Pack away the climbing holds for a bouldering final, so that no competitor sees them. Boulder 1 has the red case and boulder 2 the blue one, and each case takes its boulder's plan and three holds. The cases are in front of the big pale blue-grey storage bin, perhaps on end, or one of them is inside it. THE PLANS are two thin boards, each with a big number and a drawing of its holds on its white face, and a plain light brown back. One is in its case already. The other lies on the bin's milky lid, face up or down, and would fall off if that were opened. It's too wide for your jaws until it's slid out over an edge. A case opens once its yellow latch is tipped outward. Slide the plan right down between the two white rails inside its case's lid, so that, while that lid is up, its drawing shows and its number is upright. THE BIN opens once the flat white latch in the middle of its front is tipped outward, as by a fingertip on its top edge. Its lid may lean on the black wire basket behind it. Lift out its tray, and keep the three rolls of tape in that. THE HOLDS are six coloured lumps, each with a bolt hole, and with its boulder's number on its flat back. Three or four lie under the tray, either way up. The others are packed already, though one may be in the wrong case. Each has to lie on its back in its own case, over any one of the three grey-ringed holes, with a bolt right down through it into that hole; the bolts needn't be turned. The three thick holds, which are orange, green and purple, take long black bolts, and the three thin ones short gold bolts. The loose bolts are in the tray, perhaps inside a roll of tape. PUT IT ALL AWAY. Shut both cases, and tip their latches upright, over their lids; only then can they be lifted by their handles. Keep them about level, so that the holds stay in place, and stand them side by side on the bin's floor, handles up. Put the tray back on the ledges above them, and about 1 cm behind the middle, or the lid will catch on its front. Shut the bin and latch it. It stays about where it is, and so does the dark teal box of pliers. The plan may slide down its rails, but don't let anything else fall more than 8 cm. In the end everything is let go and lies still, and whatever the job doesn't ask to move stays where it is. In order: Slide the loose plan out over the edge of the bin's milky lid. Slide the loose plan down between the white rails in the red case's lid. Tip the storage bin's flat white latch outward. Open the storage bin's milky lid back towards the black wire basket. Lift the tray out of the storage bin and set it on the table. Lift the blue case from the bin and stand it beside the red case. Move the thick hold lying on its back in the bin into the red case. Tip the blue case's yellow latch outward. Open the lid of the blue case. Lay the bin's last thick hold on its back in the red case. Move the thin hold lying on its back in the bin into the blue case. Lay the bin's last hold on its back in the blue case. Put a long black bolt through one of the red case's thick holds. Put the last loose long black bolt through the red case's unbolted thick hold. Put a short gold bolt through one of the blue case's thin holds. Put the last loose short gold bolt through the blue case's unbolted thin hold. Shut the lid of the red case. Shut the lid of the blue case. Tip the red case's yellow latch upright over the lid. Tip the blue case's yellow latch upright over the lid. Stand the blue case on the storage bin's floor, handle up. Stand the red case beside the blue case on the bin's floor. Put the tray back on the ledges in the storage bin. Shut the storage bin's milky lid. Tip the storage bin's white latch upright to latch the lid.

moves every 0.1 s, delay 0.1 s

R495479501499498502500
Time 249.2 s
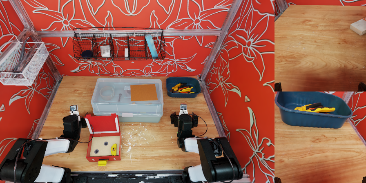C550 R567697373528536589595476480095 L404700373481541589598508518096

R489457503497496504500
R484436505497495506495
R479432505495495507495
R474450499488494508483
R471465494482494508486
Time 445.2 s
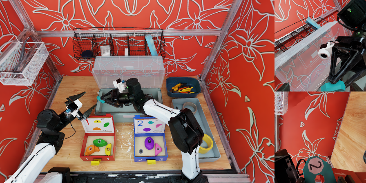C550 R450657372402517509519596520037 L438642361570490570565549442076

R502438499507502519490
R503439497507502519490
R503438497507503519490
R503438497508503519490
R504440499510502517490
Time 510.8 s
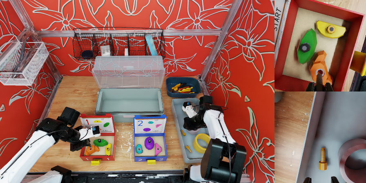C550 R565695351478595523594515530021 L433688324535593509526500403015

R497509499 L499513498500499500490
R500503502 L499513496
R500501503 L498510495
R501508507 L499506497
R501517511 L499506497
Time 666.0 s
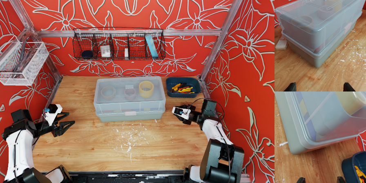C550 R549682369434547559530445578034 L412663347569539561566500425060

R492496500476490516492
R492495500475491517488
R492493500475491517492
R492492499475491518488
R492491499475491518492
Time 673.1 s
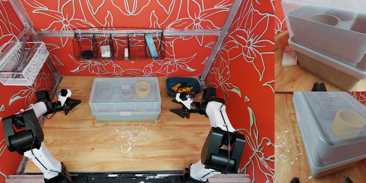C550 R541665365414536537532482593055 L409683388584528547549500413001

R524519491501512491500 L518499536502507496500
R520522497497510493500 L526500530501506496500
R518525503493508494500 L523500517499505496500
R518528503491508495500 L521498517500503497500
R517526503491508495500 L519496517500501497500
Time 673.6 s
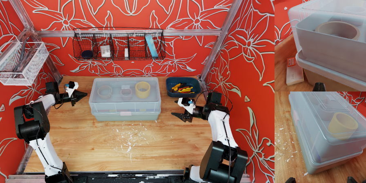C550 R543663361417534544535471589060 L416683402588526541542503409000

R517526503491508495500 L514498513
R517527503491508495500 L515502510
R515525503491507495500 L517506506
R511520503493505495500 L513508503
R507513502495503496500 L513510501
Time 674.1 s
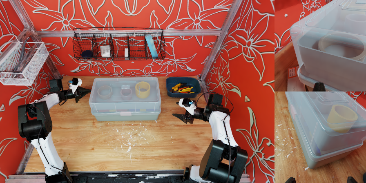C550 R546667361420538546539474588060 L422680406588523541541503409000

R504507501498502498500 L512509500
R502503500 L510508499
L510507499
L510505499
L509504499
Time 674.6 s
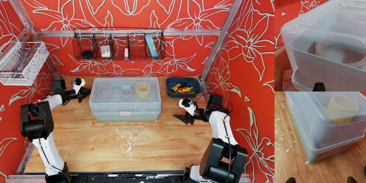C550 R547670362422541547541476588060 L425681406588523541541502409000

L510504498
L511503498
L512503497
L512502496
L512501495
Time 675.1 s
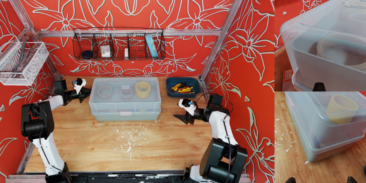C550 R547670362422541547541476588060 L426682407587524542543501410000

L512501495
L512500494
L512500494
L512500494
L512499494499503499500
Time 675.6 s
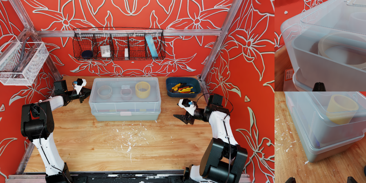C550 R547670362422541547541476588060 L426683407587524544544502410000

L511499494499503499500
L511499494499504499500
L511499494499504498500
L511499494499504498500
L511499494499504498500
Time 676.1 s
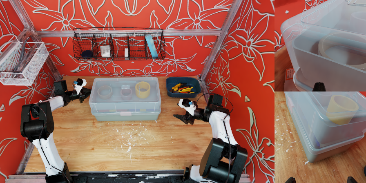C550 R547670362422541547541476588060 L426683407586524545546503411000

L511499494499504498500
L511499494499504498500
L511499495499504499500
L511499494499505499500
L513499495499505499500
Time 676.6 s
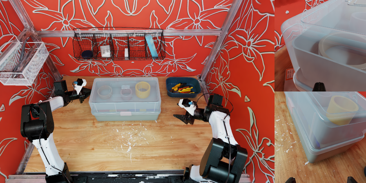C550 R547670362422541547541476588060 L426683407586524545546502411000

L516499495499505499500
L518499495499504498500
L521499495499504498500
L519499494499505498500
L516498494499505498500
L513498493499505498500
L511498493499505498500
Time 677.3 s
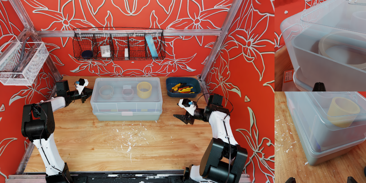C550 R547670362422541547541476588060 L428683408586525545546503411000

L511498493499505498500
L511498493499505498500
L511498493499505498500
L511498493499505498500
L511498493499505498500
L511498493499505498500
L511498493499505498500
L511498493499505498500
L511498493499505498500
L514498494499505498500
L517497494499505498500
L516498494499505498500
L515498493499505498500
L501500487500505498500
L487501481500504498500
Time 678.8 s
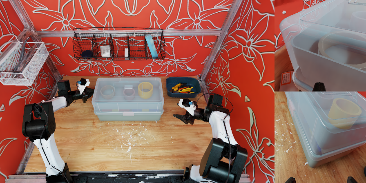C550 R547670362422541547541476588060 L430683408586525545545502411000

L474499482499504498500
L461494486499503498500
L455490482501500499514
L450486478502496500508
L461490479502495501506
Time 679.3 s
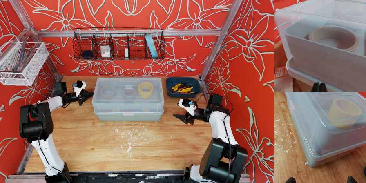C550 R547670362422541547541476588060 L425683401588525539541499409007

L473489471501494501510
L481490465501493501512
L481490461500492502507
L477487463501489503514
L476487464501488503514
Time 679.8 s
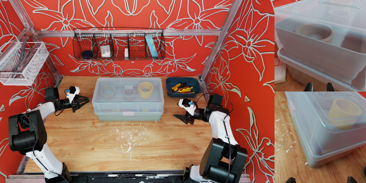C550 R547670362422541547541476588060 L421679387587526543544498410022

L478492465500488503508
L478494466498487504515
L478495467497487504514
L478496467496487504508
L479499478497489503500
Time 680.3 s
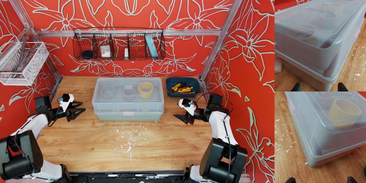C550 R547670362422541547541476588060 L419673370582527550552501415046

L481503482497490503514
L482505484496491503514
L482504484496491503508
L483502486497491503500
L484503488497492503500
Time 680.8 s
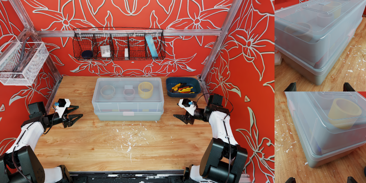C550 R547670362422541547541476588060 L417671362579529555557501418060

L484505490497492502500
L484505493498492502500
L484505493498492502500
L484503493498493503500
L484502495498493503500
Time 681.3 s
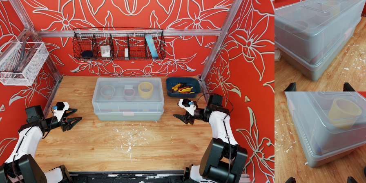C550 R547670362422541547541476588060 L417671357577530557559500419060

L484503498498493503500
L485503500499494503500
L485504502499494502500
L484504503499494502500
L484504503499494502500
